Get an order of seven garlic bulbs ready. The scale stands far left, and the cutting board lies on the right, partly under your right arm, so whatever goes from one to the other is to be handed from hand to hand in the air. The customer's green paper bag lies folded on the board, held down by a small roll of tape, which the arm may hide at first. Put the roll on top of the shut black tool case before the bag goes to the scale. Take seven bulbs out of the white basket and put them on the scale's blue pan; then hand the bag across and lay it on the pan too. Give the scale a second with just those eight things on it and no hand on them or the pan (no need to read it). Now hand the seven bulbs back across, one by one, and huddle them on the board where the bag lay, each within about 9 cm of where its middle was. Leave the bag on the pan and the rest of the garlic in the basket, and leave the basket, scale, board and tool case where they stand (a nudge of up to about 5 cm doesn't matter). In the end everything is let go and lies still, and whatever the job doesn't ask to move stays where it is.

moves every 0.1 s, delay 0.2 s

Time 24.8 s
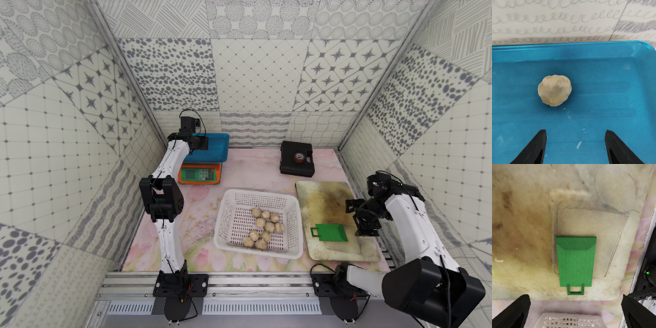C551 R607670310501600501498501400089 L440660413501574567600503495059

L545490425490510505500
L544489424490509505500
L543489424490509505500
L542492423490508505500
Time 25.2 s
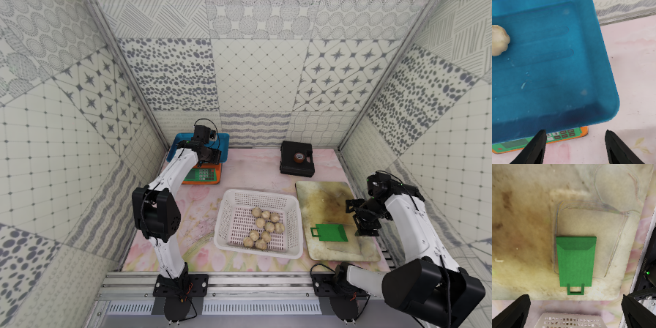C551 R607670310501600501498501400089 L461661387508583555597505477059

L541495423489507505500
L540497423489506505500
L540498423489505504500
L539500423489505504500
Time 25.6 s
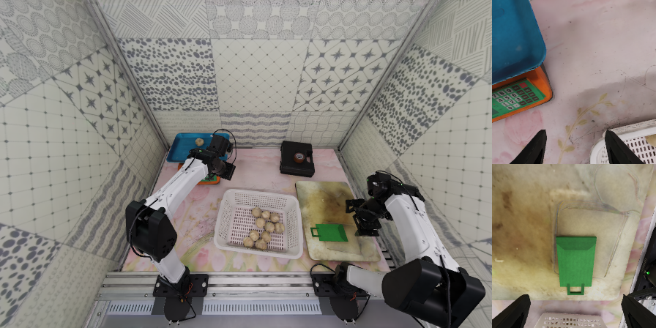C551 R607670310501600501498501400089 L479660363511589543592507462059

L537500424489504505500
L537501425489504505500
L536501425488504505500
L537501426489505505500
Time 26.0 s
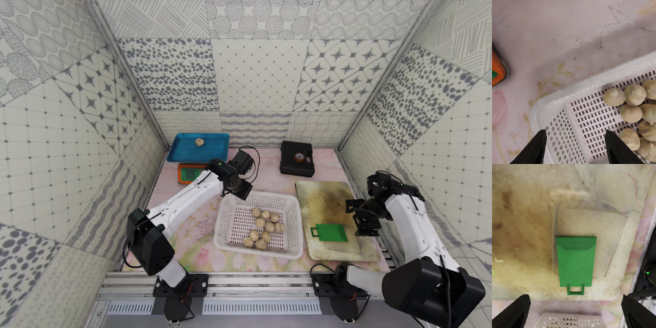C551 R607670310501600501498501400089 L496662340512594531586505449059

L540501429489506505500
L543504439491507502500
L545508447493507501500
L532521464495504500500
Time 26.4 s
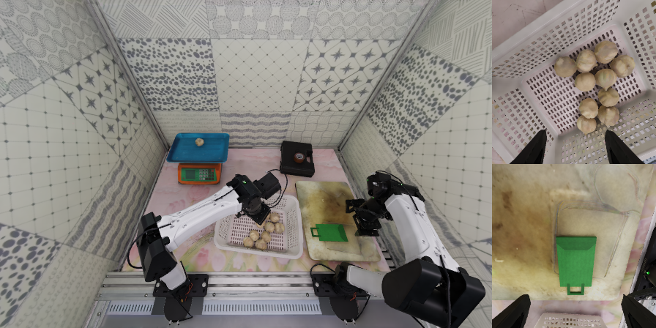C551 R607670310501600501498501400089 L512664316511598519578503437059

L524530477497503499500
L507530489498500500500
L496528495498498503500
L496515498499498502500
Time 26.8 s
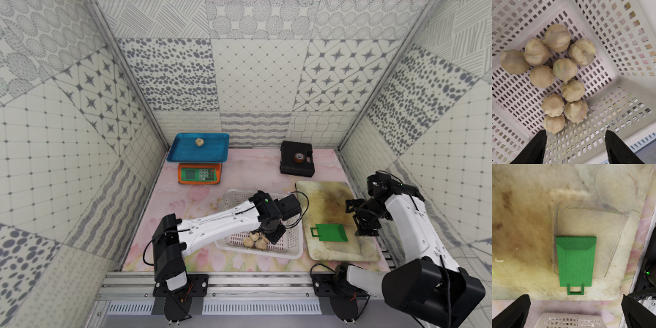C551 R607670310501600501498501400089 L523671303511599512571501429059

L499506500
hold
hold
L498501499
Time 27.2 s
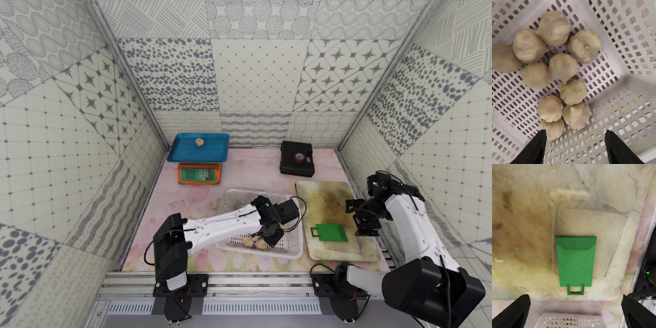C551 R607670310501600501498501400089 L522676302509599511571501429059

L497501499
L497501499
L497501499
L498501499
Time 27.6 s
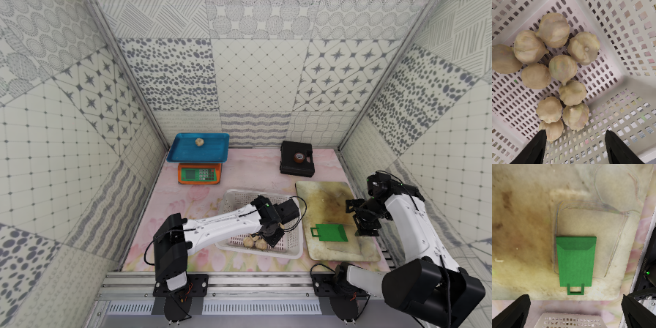C551 R607670310501600501498501400089 L522676302510599511571501430059

L498501499
L498500500
hold
L500502498497512500500
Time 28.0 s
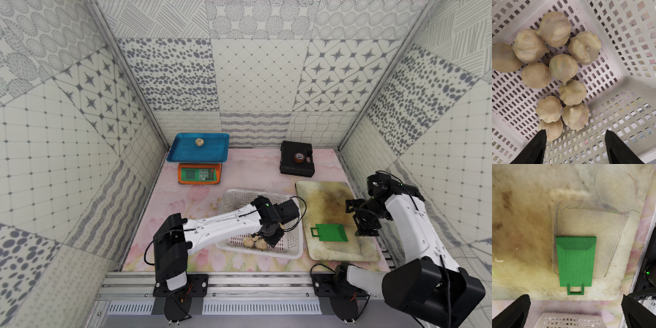C551 R607670310501600501498501400089 L522676302510599511572501431059

L502504496494523499500
L503510500490534497500
L503516507487539495500
L506527511489530494500
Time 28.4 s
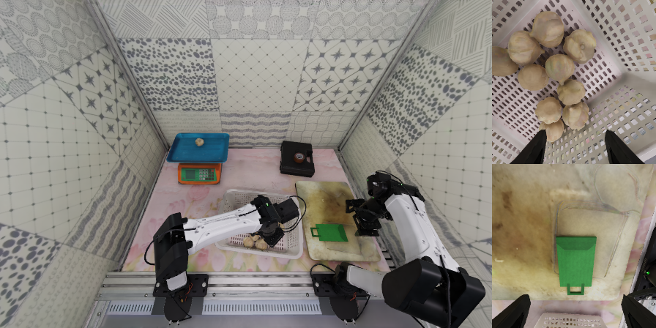C551 R607670310501600501498501400089 L522677302511599508565499424059

L511535511492521494500
L515540504496511494500
L516543499498505495500
L512535496499502496500
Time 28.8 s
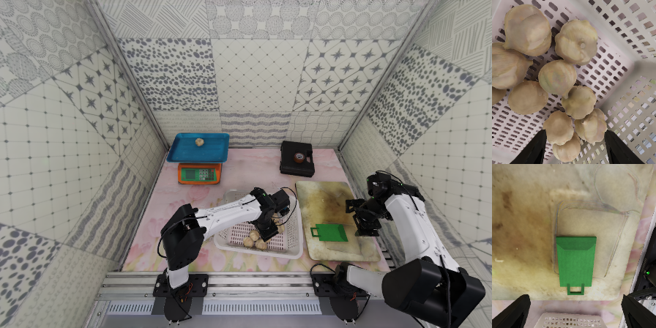C551 R607670310501600501498501400089 L521687306511599494547489412059

L510525496499502497500
L509512496500502497500
L507505496499502498500
L505502497
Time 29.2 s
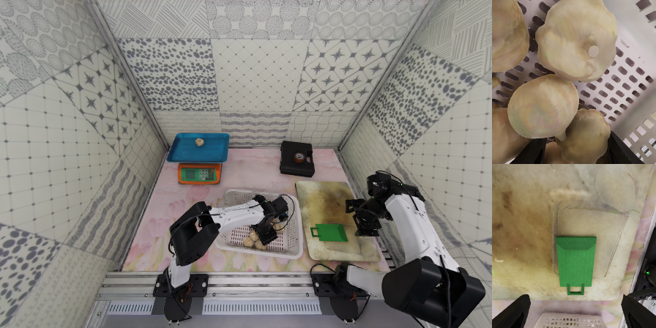C551 R607670310501600501498501400089 L521699305510599491545488412059

L505502498
L506501498500501498495
L506502498500501498495
L505502498500501498490
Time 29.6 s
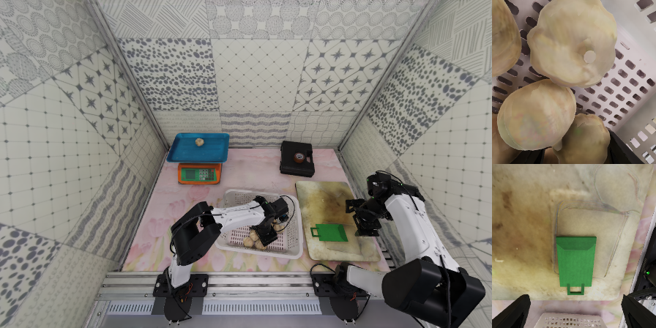C551 R607670310501600501498501400089 L522700305510599491545487412059

L504501498499501498490
L504501498499501498490
L504501498499501498490
L504501498499501499495
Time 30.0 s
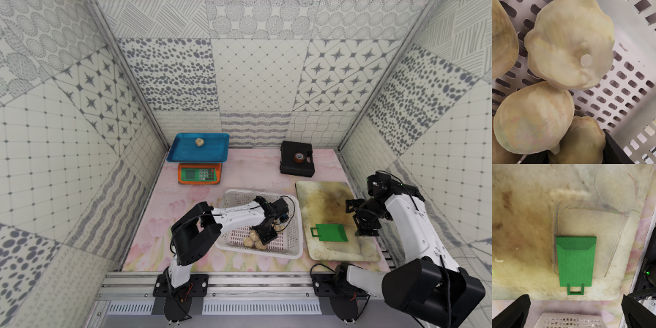C551 R607670310501600501498501400089 L522700304510599491545487412048

L503501498499501499495
L502501498499501499495
L502501498499501499505
L502501498
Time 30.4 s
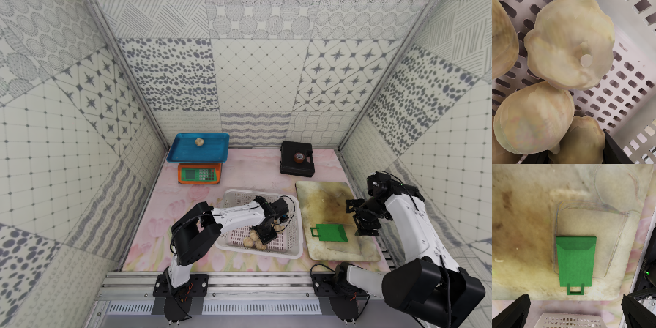C551 R607670310501600501498501400089 L522700304510599491545487412047

L502501498
L502501498
L502501498
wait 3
L496495497499501502500
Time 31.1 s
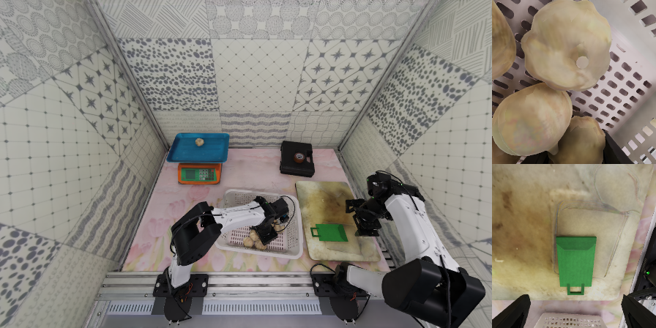C551 R607670310501600501498501400089 L523700304511599490545486412047

L492488494498501504500
L487472491496501506500
L485455491496501507500
L486431494498500506500
L485415496499500505500
L486410508504498501500
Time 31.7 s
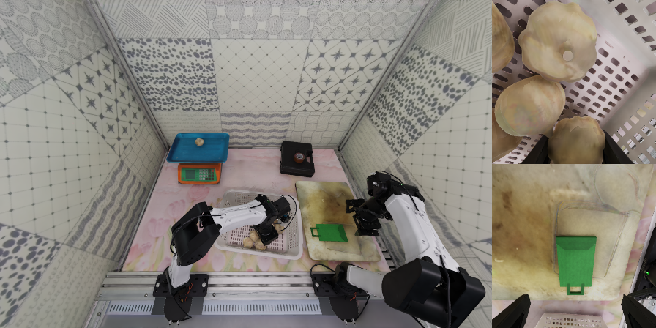C551 R607670310501600501498501400089 L523695303508599487544485412047

L485412521509496497500
L475428544515490493500
L466443564520486491500
L453456580523481491500
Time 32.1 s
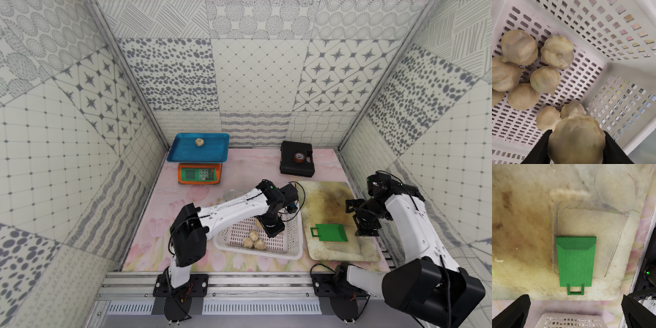C551 R607670310501600501498501400089 L525674305512599489544485411047

L450462587526479491500
L449465587526479491500
L450466586527479491500
L451464587527478491500
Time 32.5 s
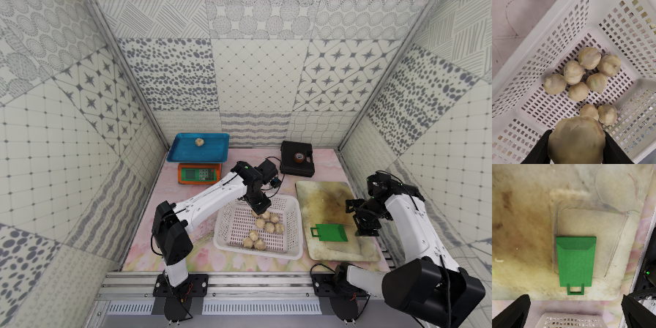C551 R607670310501600501498501400089 L515665324520598504558492419047

L450463587528478491500
L450461587528477491500
L449461587528477491500
L448462587527477492500
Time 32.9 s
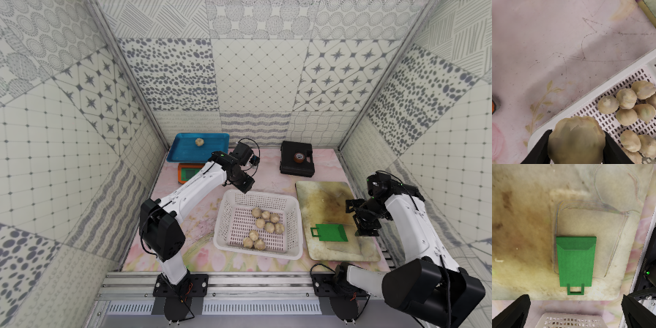C551 R607670310501600501498501400089 L501662349525594525574499433047

L447465588527477492500
L448470590525476493500
L447469590525476493500
L447466590526475492500
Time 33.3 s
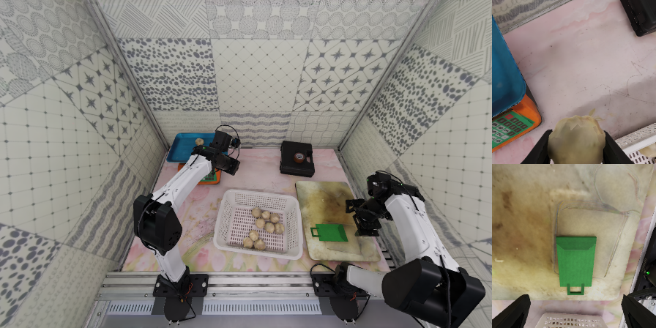C551 R607670310501600501498501400089 L484659376524584549588503453047

L445463589526475492500
L443463587525475493500
L443464585524475493500
L448470574521478495500
